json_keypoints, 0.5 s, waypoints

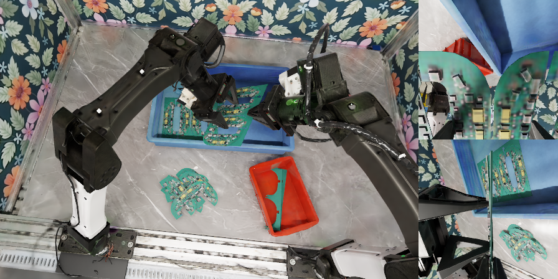R 307 -67 246, 26 66 -71, -23 -67 -71, 2. L 324 -10 203, -17 -62 -76, 95 -30 3, 68. Camera -10 16 824, 38 2 -92, 10 -99 2
{"right": {"points": [276.2, -145.7, 330.5, 309.5, -59.4, 253.3, 304.6, -73.9, 238.0]}, "left": {"points": [344.7, 64.9, 294.3, 366.1, -22.9, 203.9, 282.1, 3.4, 201.4]}}

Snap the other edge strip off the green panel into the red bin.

{"right": {"points": [276.2, -143.6, 339.6, 310.9, -50.6, 271.5, 307.1, -62.6, 256.0]}, "left": {"points": [345.4, 66.8, 293.8, 365.1, -20.3, 203.2, 284.8, 4.9, 200.6]}}
